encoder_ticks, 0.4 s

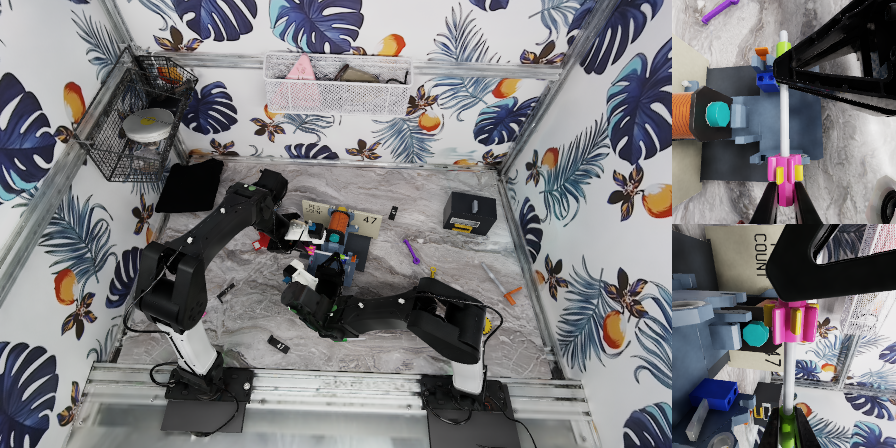R joints 71 112 61 8 78 -48, 289 14 145, 97 -19 -15, 15 -3 99, 10. L joints -20 100 81 -59 32 81, 314 99 151, -1 -55 -84, -97 20 -12, 11. Camera -144 17 936, 56 0 -83, 3 -100 2
2851,3317,2737,2140,2936,1503,10,1822,3190,2973,1379,2408,2967,11

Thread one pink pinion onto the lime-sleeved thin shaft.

2851,3317,2737,2140,2936,1503,0,1805,3192,2973,1392,2404,2943,26
